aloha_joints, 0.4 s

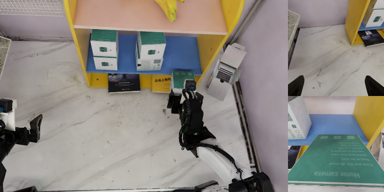R joints 15 75 32 21 18 6, 385 -244 157, 92 -6 -38, -5 -100 3, 81. L joints 14 38 42 -36 20 12, 257 304 243, 87 -14 -48, -16 -99 0, 94. Camera -4 -15 950, 42 -8 -90, -3 -100 8
[0.251, 0.667, 0.738, -0.628, 0.357, 0.205, 1.00, 0.268, 1.317, 0.554, 0.362, 0.308, 0.103, 0.86]

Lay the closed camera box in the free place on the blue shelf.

[0.251, 0.667, 0.738, -0.628, 0.357, 0.205, 1.00, 0.234, 1.283, 0.538, 0.520, 0.251, 0.045, 0.73]
